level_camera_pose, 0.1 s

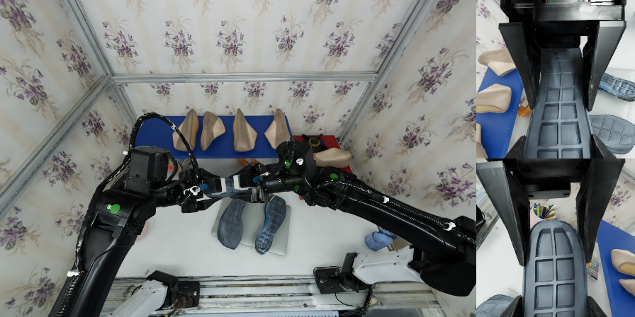R -7 453 280, -92 38 9, -10 -45 89, 52. L -55 441 267, 76 51 40, 14 48 -87, 54. Camera 789, 1 76 65, 100 -1 0
R498613320408538509490455589052 L486610317576551540514548413054

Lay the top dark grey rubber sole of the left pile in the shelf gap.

R498613320408538509490455589017 L486610317576551540514548413012
